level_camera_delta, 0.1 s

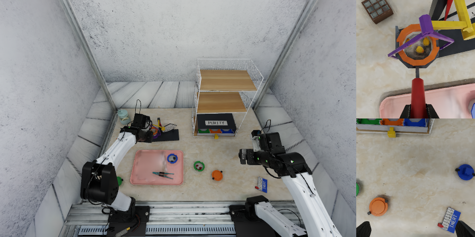R 341 653 338, 0 84 55, 100 0 0, 93. L -186 748 505, 9 87 49, 99 -1 -15, 14. Camera 890, 0 75 66, 100 0 0

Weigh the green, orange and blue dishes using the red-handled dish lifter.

R500500500500500500500 L499522495497502501486
